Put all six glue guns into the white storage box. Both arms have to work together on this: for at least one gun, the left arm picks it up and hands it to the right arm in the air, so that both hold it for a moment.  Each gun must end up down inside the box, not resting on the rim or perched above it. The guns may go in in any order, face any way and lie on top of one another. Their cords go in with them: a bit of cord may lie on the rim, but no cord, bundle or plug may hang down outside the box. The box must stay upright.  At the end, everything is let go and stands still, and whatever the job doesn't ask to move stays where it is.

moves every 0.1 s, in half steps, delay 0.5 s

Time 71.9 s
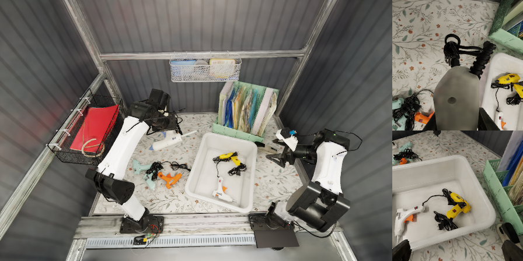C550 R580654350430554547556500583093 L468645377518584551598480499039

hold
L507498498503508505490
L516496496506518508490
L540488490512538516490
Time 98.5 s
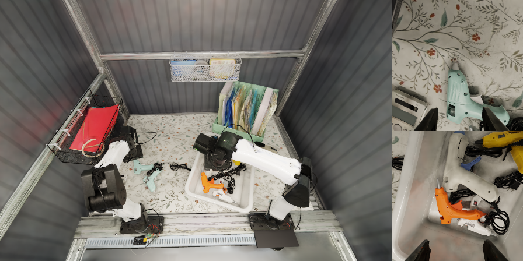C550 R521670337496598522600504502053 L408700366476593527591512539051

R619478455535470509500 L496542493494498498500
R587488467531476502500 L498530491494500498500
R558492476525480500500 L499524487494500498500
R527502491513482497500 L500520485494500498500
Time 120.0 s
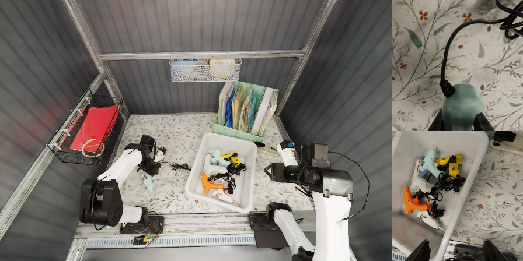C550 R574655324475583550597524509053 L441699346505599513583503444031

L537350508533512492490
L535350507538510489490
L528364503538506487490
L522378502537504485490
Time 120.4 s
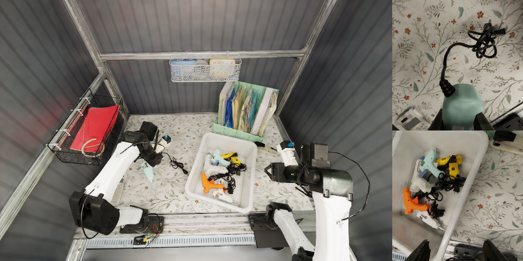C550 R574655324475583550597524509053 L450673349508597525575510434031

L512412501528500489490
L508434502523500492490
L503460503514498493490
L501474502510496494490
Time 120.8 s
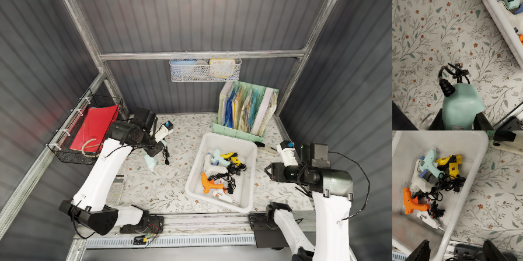C550 R574655324475583550597524509053 L457647351517588544569521431031

L501478504509496496490
L501480504509496496490
L500480506510496494490
L500478506510496494490
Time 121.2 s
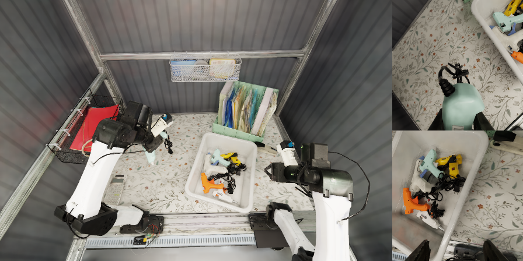C550 R574655324475583550597524509053 L460635351522581554568527431031

L500480506510496494490
L500482506509498496490
L500488506507498498490
L501494504
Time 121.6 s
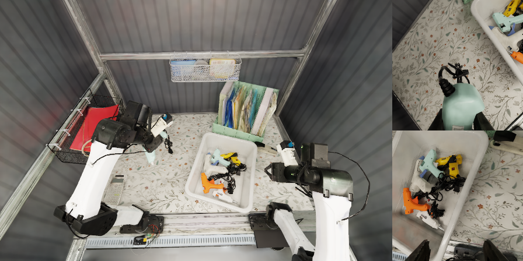C550 R574655324475583550597524509053 L460634351522581554567527431031

L503498505
hold
hold
hold
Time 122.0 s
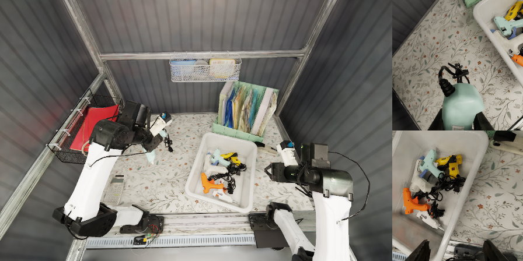C550 R574655324475583550597524509053 L459632351523579557569528433031

hold
L513500505499496496490
L524496512501492490490
L559496520503490482490
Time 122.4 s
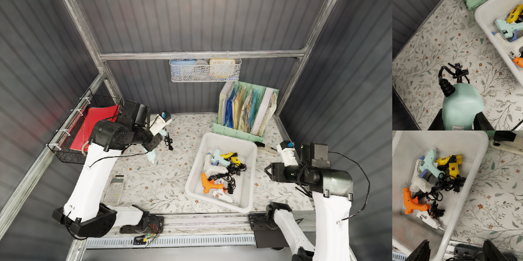C550 R574655324475583550597524509053 L460631352523578558569529434031

L586498527503490474490
L626504531500492467490
L648510535496490462490
L665518535491492463490
L669522534487492462490
L665518535485492461490
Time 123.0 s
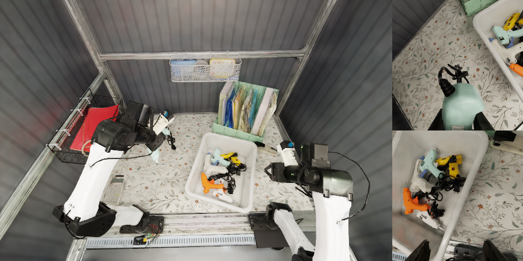C550 R574655324475583550597524509053 L465630352526576559571526435031

L663506534486494459490
L659502533484492459490
L660508528478494459490
L651536517470490465490
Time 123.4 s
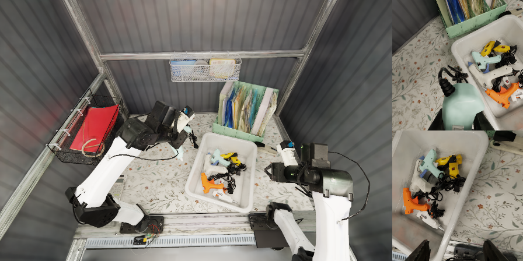C550 R574655324475583550597524509053 L489632354540572557574513433031

L643560508461488473490
L607596495452480487490
L578618487445474498490
L531640477442464516490
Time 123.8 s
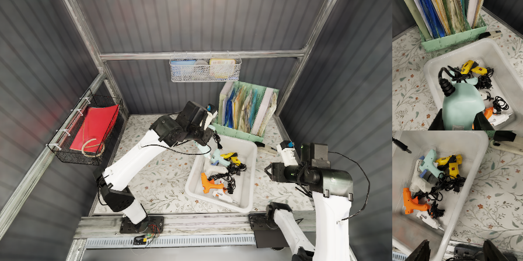C550 R574655324475583550597524509053 L515635359550569553576495435031

L500648469441460528490
L458642454446458542490
L425638439448458555490
L398638424454460566490
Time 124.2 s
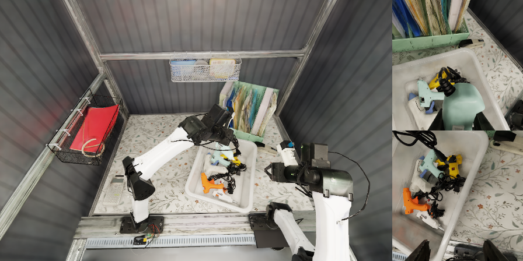C550 R574655324475583550597524509053 L536646360555572543578476442031

L384630420461462570490
L382628423469464572490
L384624428475466570490
L405622444482474559490
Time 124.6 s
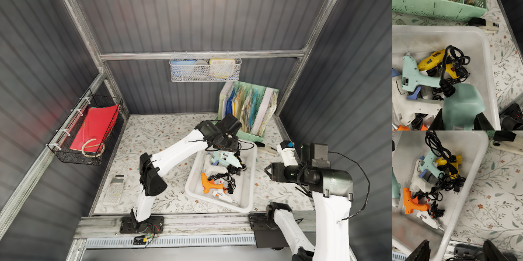C550 R574655324475583550597524509053 L539663357541585533589471464031

L425626455487482548490
L441612472490490537490
L455600482493496527490
L464574488494498521490
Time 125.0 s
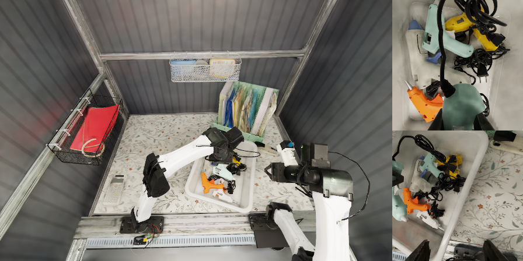C550 R574655324475583550597524509053 L526681345509597522599494486031

L462558488494500521490
L463540490495500519522
L462534488494500521522
L462528488494500521520
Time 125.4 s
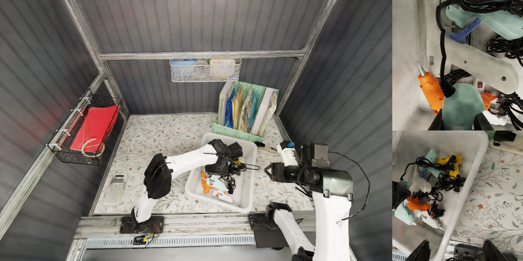C550 R574655324475583550597524509053 L520694340495598517599507492031

L460528487492500521500
L460528487492500523500
L458528485492500523500
L455514482491500525500
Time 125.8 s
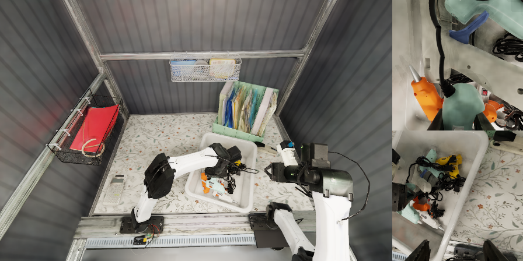C550 R574655324475583550597524509053 L519700340494598517599507492042

L456496478492500523500
L468452479493500517500
L482416481497502510500
L495368488506504493500
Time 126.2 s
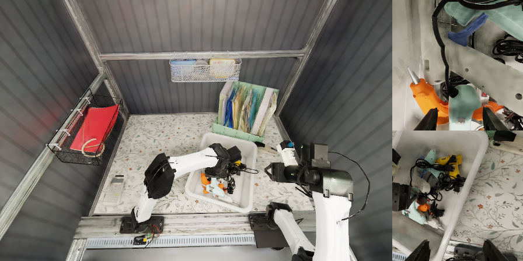C550 R574655324475583550597524509053 L519700340493598517599508493051

L494342490510506484500
L490332491514506477500
L489322495518506470500
L489356495515506473500
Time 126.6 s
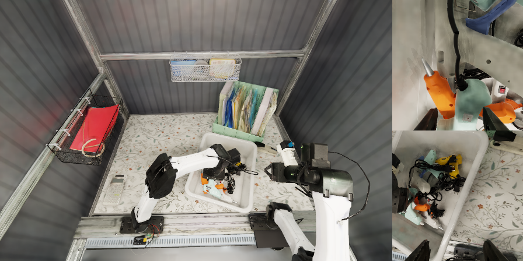C550 R574655324475583550597524509053 L515699337485598514598516492052

L491394496511506480500
L491442496506506491500
L491468494503506495500
L491478494503506497500
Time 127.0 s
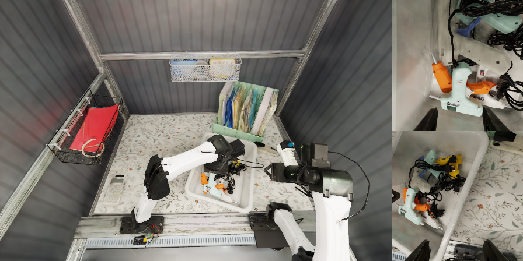C550 R574655324475583550597524509053 L518679338494598520599508491052

L493480496503506497500
L495478497503506497500
L495478497503504497500
L495478497503504497500
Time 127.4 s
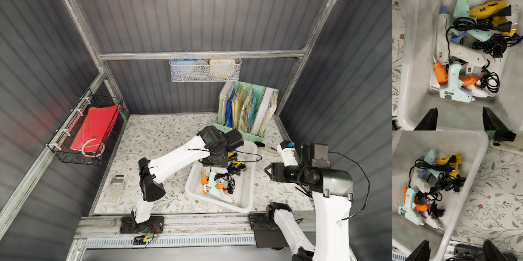C550 R574655324475583550597524509053 L518665338504597525600498491052

L497480497
L498482499
L500490500
hold
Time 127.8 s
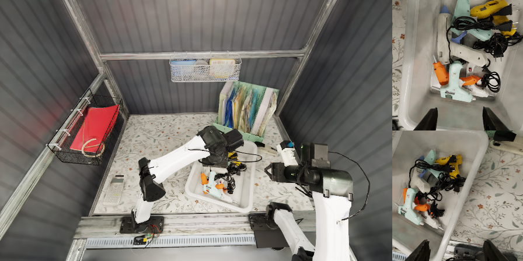C550 R574655324475583550597524509053 L518665338504597525599499490052

hold
hold
hold
hold
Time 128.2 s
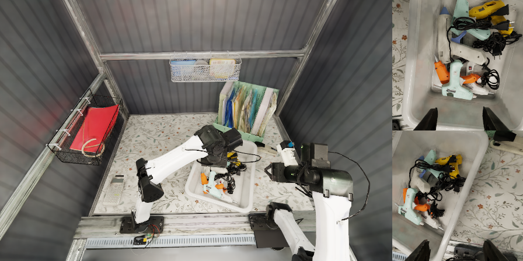C550 R574655324475583550597524509053 L517663337506596526599497488052

hold
hold
hold
hold
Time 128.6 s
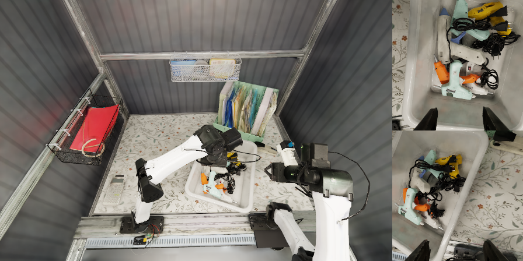C550 R574655324475583550597524509053 L517662337506596527599497488052

hold
hold
hold
hold
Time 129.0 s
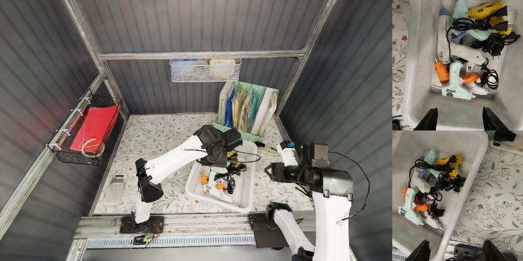C550 R574655324475583550597524509053 L517662337506596527599497488052

hold
hold
hold
hold
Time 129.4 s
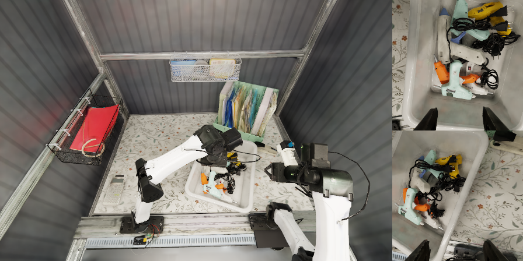C550 R574655324475583550597524509053 L517662337506596527599497488052

done
